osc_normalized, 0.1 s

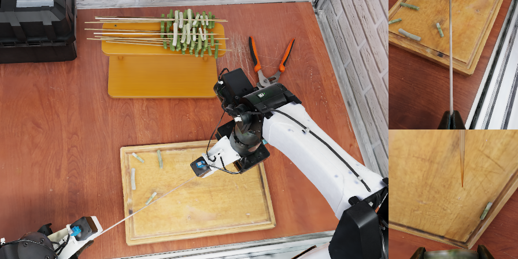R 263 -186 116, 0 -1 -100, 87 49 0, 46. L 92 126 104, 36 -60 -71, -86 -51 -1, 1. Camera -4 -5 872, 40 -11 -91, -5 -99 10

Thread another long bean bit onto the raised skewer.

[0.000, 0.000, 0.000, -0.002, 0.004, -0.001, 0.02, 0.000, 0.000, 0.000, 0.000, 0.000, 0.000, 1.00]
